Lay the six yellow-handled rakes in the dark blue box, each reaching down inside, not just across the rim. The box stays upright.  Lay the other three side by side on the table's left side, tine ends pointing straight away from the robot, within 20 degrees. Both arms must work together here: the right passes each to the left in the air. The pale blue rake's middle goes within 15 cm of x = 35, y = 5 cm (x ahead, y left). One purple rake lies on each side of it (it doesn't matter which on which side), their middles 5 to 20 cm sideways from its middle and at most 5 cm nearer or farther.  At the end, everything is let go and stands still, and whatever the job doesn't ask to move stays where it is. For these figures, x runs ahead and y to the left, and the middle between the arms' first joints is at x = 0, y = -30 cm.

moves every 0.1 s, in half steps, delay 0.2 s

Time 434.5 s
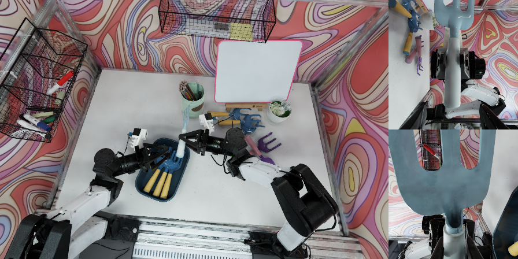C565 R487667321402501521501600498022 L480667307595502532501400504056

L547476536510494499500
L545474534512494497500
L535480527510496497500
L528482522510498497500
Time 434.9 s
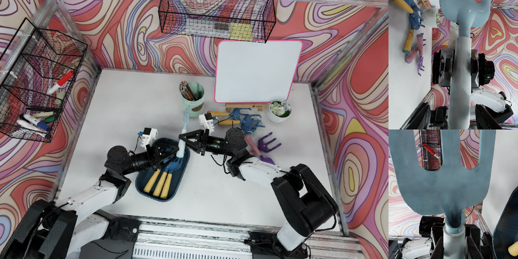C565 R487667321402501521501600498022 L488668310595504531503400505051

L516476519510498497460
L507474515510498497460
L503480514508498497467
R500494500 L503486510506498497477
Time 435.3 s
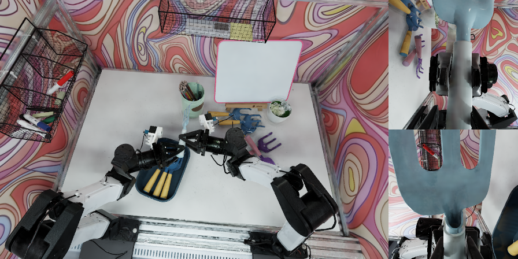C565 R487668321402502521501600497022 L491667311595503531502400504024

R500496500 L503486510506498497477
R500496500 L503486510506498497477
R500494500 L503486510
R500494498 L503486510
R498496498 L501486508
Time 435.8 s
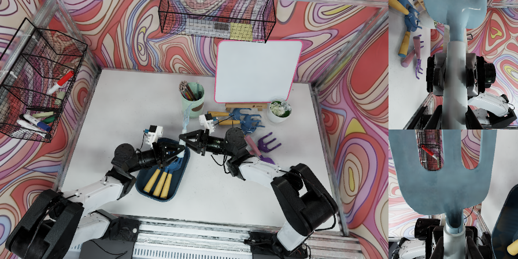C565 R488668322402502521501600497022 L492667311595503531502400504024

R498496496 L501486508
R498496496 L499488506
R498496496 L499488506
R498496496 L499488506
R498496496 L499488506
R498498496 L498488504
R498498496 L498490504
R498498496 L500490502
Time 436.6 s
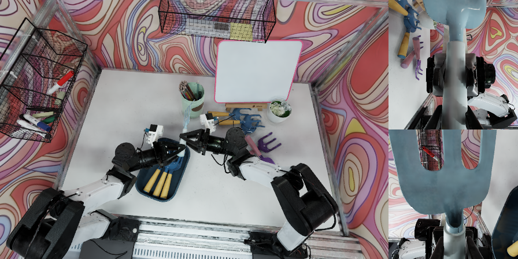C565 R488668322403502522501600497022 L492667312595503531502400503024

R498500496 L500490502
R498500496 L500490502
R498500496 L498492504
R498500496 L500492502
R498500496 L500492502
R498502496 L500492502
R498502496 L498494504
R498502496 L500494502
R498502496 L500494502
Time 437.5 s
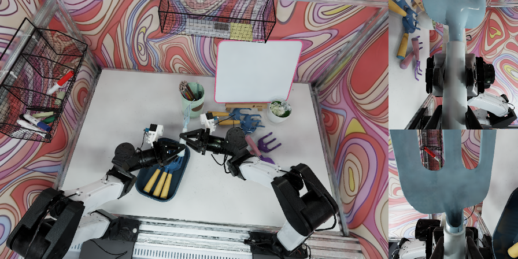C565 R488667322403501523500600498022 L492666312595502532502400502024

R498504496 L500496502
R498504496 L500496502
R500500498498500500528 L500500500
R502498500498500500528 L500502498
R504498496498498502524 L500504498
R514500503 L501528486493506507490
R541510492496496498500 L499534486491506509490
R569518482495494494500 L499536486491506509490
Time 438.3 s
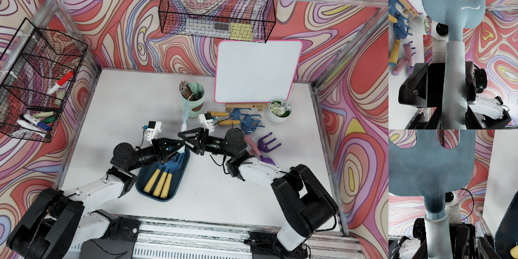C565 R487666321402499522499600500049 L492662314594497534498400498024

R602536475495492484500 L476576480485512534490
R618552475494490474500 L451612474481516556490
R613556486497490464500 L429616474482516568490
R597554487500488458500 L424614463482520570490
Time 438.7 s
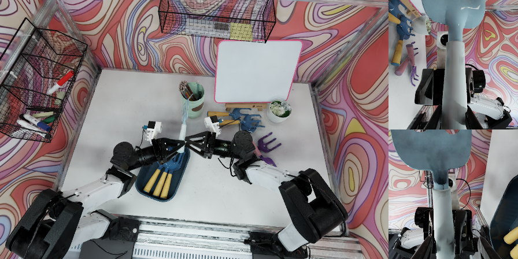C565 R498668317402504518504600500049 L489665316593505537506400498024

R583550484502486454500 L414616458483522574490
R577544487504486453500 L403616455483522580490
R579542487504486453500 L380616461484522592490
R587544482504486451500 L358614467487522604490
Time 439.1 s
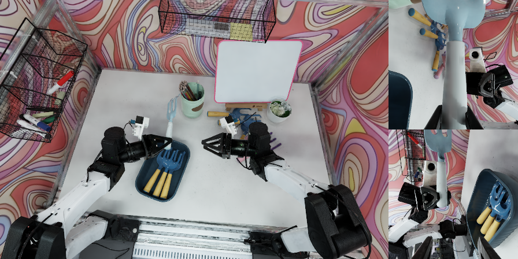C565 R510672316404523513524597507049 L476673320586533539538408495024

R600550479507482441500 L336616481488518614490
R612554476510478433500 L326620484485514618490
R643568483516472412500 L330618481483512616490
R673586486516468394500 L332608489484508614490
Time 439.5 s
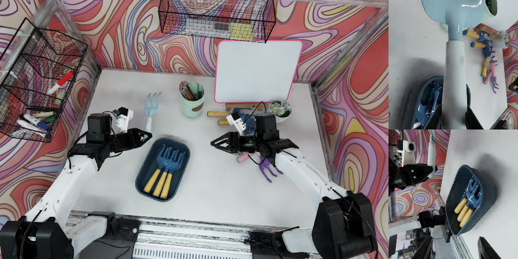C565 R521673318411544510545587521049 L451681329556568546580440492024

R698592494517468380500 L351598498488504606490
R711586501520468372500 L368592504491502597490
R703576501519470378500 L417604494489506559490
R695568504518476386500 L456626480486508523490
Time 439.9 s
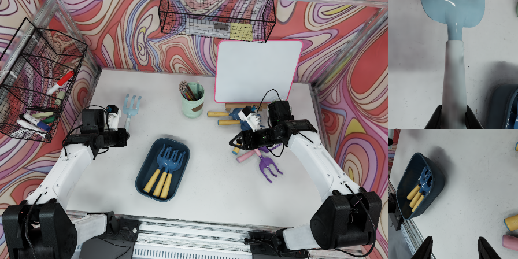C565 R544680322441580514576549543049 L427692334511587549599491494024

R652554494508486415500 L488628457476508502490
R613540486503494442500 L503610447476506496490
R573526481499500466500 L514578453479508494490
R551510485498504480500 L516564452481508494490
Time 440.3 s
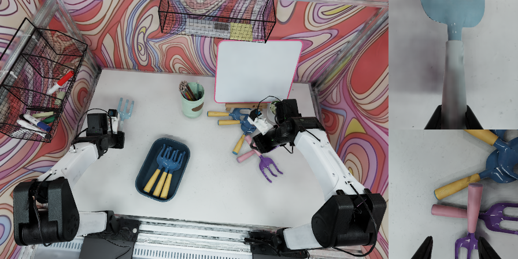C565 R564688323479596518582508556049 L420706335499588547600504495024

R539502490497506488500 L517560448477508492520
R533504491495508492500 L519560442475506492520
R531504489495510494500 L520556434471506491518
R529504489496510496500 L519556424465506491500
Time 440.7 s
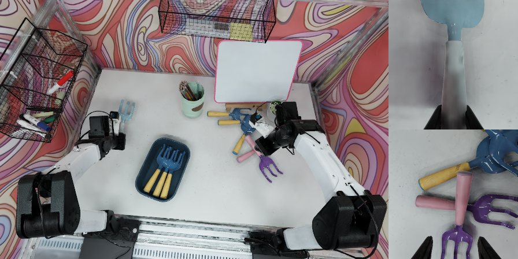C565 R566689323485597519581501558049 L420708337499587549600504494042

R523504488496510496500 L520534414461504490500
R513502489496506498500 L521512406457504490500
R503502490 L533470405461502490500
R501502492 L546432411471502491500
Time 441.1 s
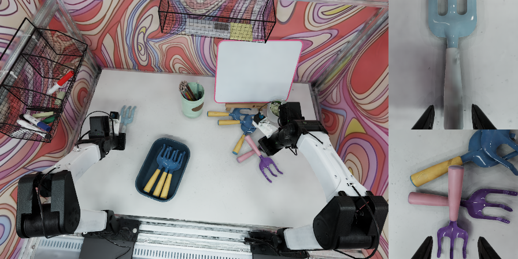C565 R570689323487597520583500556049 L420708334499589545600504494042

R499502492 L551436423479504492500
R499502494 L554460429479506492500
L536508430471504491500
L522534432467502491500
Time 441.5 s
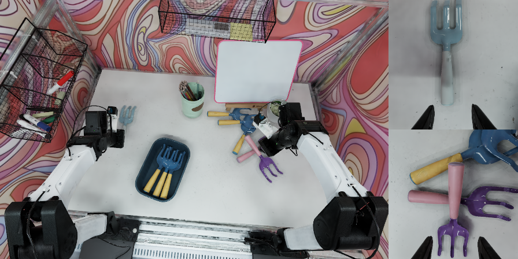C565 R570689322488598518583500555049 L425691334500586551600504493042

L514542434467502493500
L515540440471502493500
L513538443473502492500
L515536444473502492500
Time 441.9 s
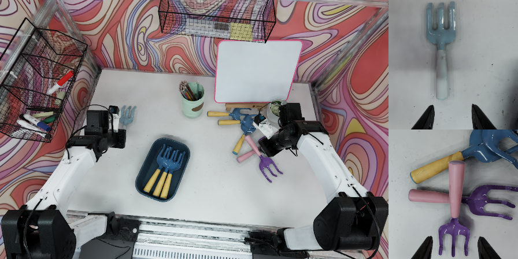C565 R570689322488598518584501555049 L426690332500587549600504493042

L513536447475504494500
L512532453477504494500
L508528461482502496500
L505518471488502497500
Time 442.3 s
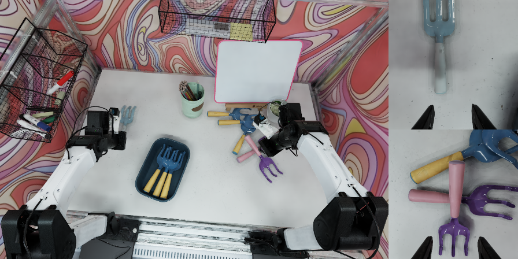C565 R570689322488598518584501555049 L427693328501590544600502493043

L503510484494502499500
L501504494
hold
L500496504
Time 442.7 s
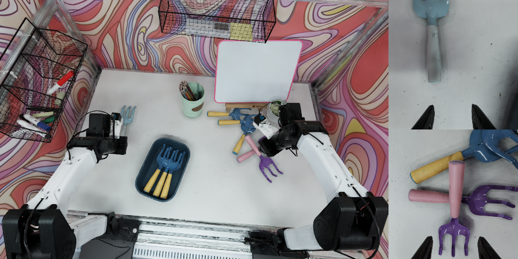C565 R570689322488598518584501555049 L428695324503592538600500492043

L498496504
L498496504
L498498504
L498498504
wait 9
R501520516512500505493
R503538530525502508493
R501566530523502508493
